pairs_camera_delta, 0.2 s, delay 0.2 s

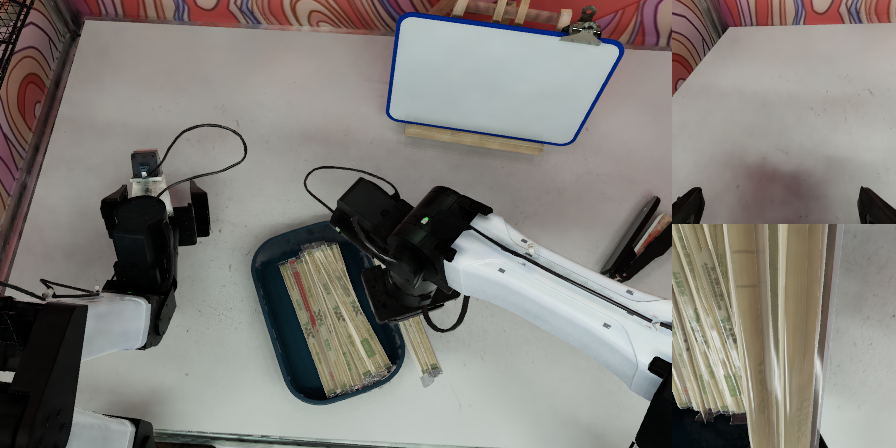R 86 101 761, 0 38 93, 95 -29 12, 20. L -257 -47 859, -19 -63 75, 98 -8 18, 91. Camera 838, 1 -42 -91

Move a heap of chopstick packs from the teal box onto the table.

R: position x=+69 y=+0 z=-7 rotation rx=+1.6 ry=-2.5 rz=+0.1 grip=-3 | L: position x=+0 y=+0 z=+0
